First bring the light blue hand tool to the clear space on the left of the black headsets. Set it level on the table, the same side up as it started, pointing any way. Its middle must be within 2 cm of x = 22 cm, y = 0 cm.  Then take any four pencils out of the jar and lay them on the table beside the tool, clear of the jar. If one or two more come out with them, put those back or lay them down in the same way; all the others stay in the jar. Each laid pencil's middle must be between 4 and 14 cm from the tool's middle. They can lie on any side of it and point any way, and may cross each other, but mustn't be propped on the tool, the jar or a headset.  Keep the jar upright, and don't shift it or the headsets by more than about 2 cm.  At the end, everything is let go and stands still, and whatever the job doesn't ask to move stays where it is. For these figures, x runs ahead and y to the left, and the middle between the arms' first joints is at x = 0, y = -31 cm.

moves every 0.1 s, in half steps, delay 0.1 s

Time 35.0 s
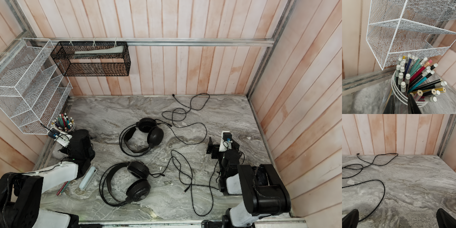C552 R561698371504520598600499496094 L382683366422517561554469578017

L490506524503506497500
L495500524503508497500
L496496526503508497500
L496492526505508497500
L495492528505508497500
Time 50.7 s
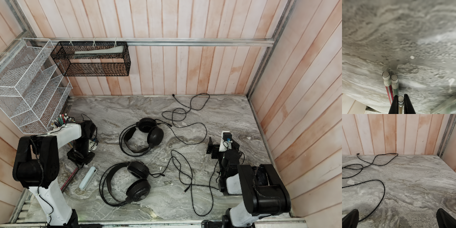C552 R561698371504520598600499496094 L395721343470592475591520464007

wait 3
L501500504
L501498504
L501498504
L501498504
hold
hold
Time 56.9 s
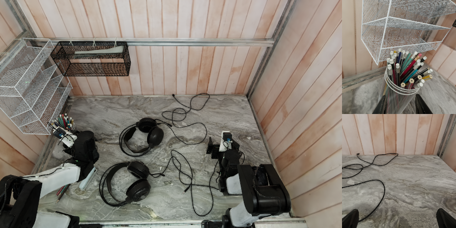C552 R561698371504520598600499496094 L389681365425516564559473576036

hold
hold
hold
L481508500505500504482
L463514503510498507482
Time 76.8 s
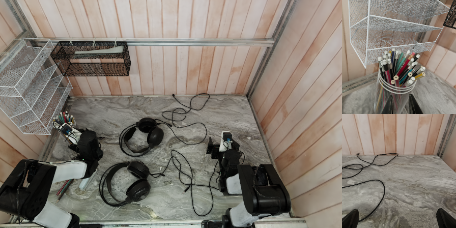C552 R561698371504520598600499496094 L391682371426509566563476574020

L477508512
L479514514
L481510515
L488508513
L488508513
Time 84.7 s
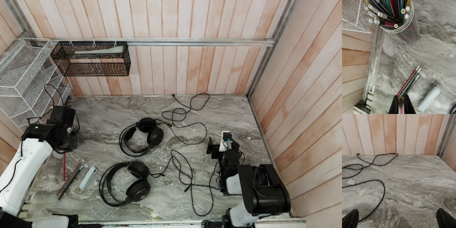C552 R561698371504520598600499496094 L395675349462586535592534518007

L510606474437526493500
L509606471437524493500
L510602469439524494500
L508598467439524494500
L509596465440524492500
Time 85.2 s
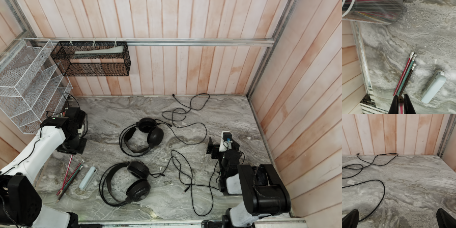C552 R561698371504520598600499496094 L397692348467594510594534493007

L509594465440524492500
L508590467444522493500
L506582468450518493500
L505570470456516493500
L505546472468510494500
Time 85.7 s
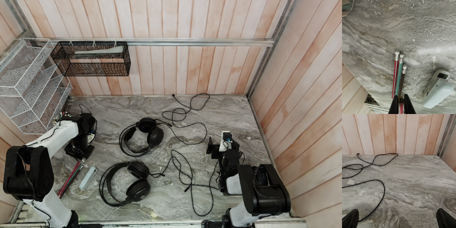C552 R561698371504520598600499496094 L398709346468594486592527472007

L503538476476506495500
L503536478482504497500
L503540478484504497500
L502542473482502497500
L501540469482502497500
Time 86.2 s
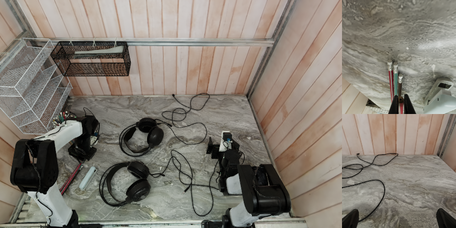C552 R561698371504520598600499496094 L399714347469593482591524467007

L501540465480500496500
L501540463480502496500
L501540463480500498500
L502538461480500498500
L502532461480500498500
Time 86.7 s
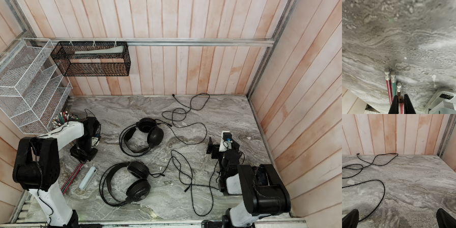C552 R561698371504520598600499496094 L399718347469593482591524466007

L500526460482500497500
L500522460482500497500
L500520460482500497500
L500518460482500498500
L500518460482500498500
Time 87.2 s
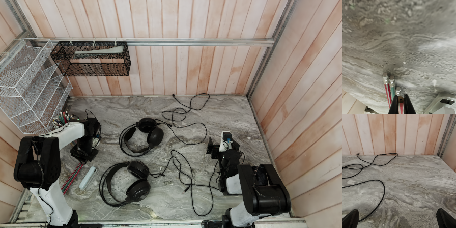C552 R561698371504520598600499496094 L399719347469593481591524466007

L501516465482500497500
L500510473486500498500
L502504482490500499500
L499500489
L498500493
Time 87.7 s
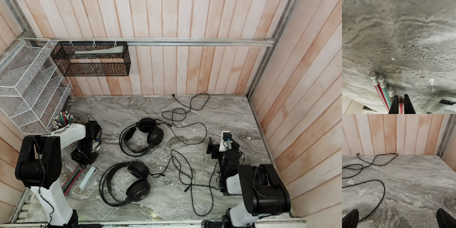C552 R561698371504520598600499496094 L399721343470592475591520464007

hold
hold
hold
hold
L499500502502500501522
L499500502502500501522
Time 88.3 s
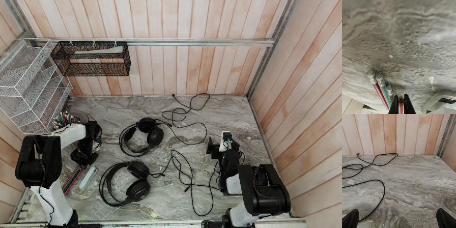C552 R561698371504520598600499496094 L399721342470592474591520464011

L499500502502500501514
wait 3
L506464500504498499500
L514428496505496497500
L513402492515492492500
L511384493527484487500
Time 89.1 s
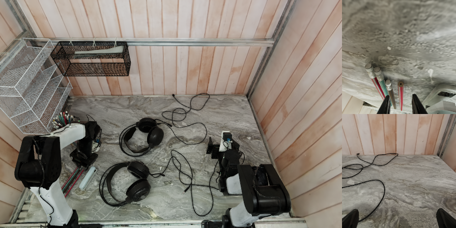C552 R561698371504520598600499496094 L399718341470591473591519464028

L505392489533480483500
L500406487531476480500
L497420489532476479500
L501426490532476479500
L506446495524484482500
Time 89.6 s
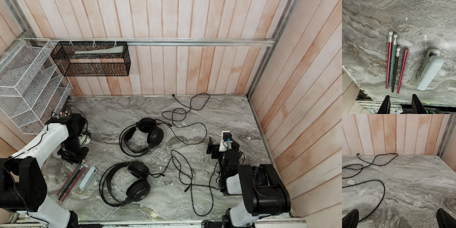C552 R561698371504520598600499496094 L398701339481597488596516478028

L508468500514490488500
L509486505507496492500
L508490509506498495500
L505490510507498498500
L503490509507498498500
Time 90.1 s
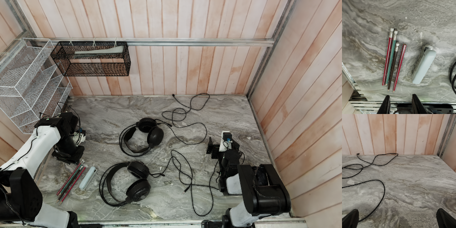C552 R561698371504520598600499496094 L399697337487599492598511483028

L503490509507498498500
L501490509506498500500
L500490508506498500500
L500492508
L501494504
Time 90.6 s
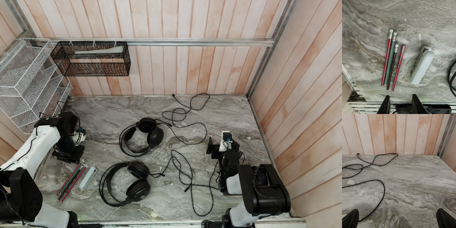C552 R561698371504520598600499496094 L399696338488599493598511484028

L499496504
L499498504
hold
hold
hold
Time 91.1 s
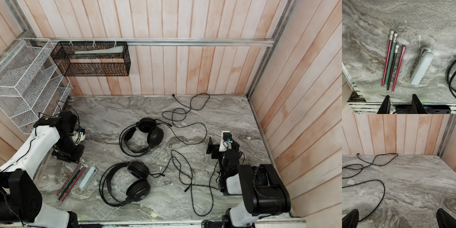C552 R561698371504520598600499496094 L399695338488599495598511485028

hold
hold
hold
hold
hold
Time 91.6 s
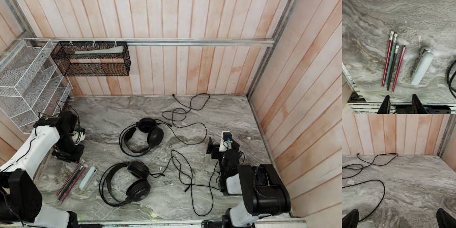C552 R561698371504520598600499496094 L399695339488599495598511485028

hold
hold
hold
hold
hold
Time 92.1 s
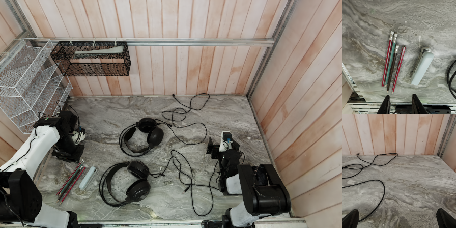C552 R561698371504520598600499496094 L399695339488599495598511485028

hold
hold
hold
hold
hold
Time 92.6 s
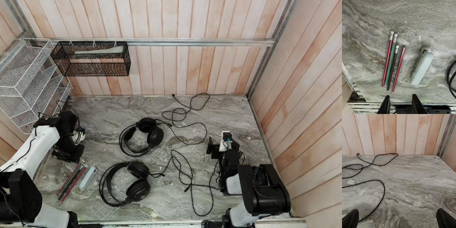C552 R561698371504520598600499496094 L399695339488599495598511485028

done
